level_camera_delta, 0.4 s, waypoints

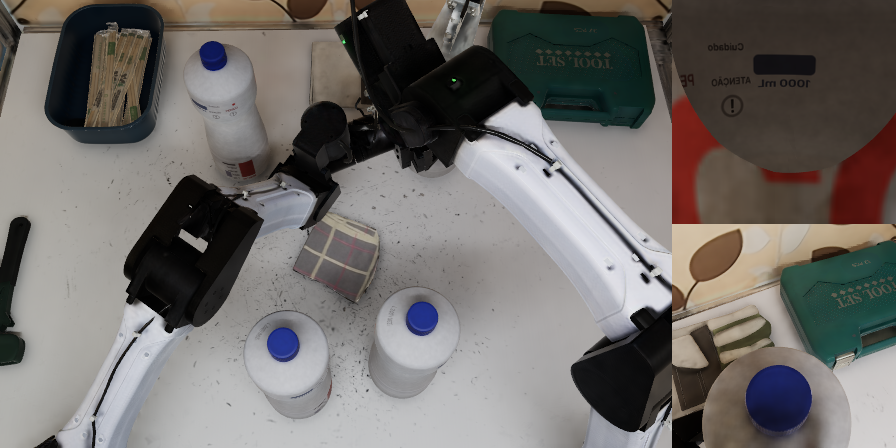R 126 571 444, 35 58 74, 91 -2 -42, 68. L 144 707 485, 93 -15 33, 33 0 -94, 76. Camera 854, -1 92 40, 100 1 0

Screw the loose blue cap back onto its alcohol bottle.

R498504497497498501501 L500521502497499501483
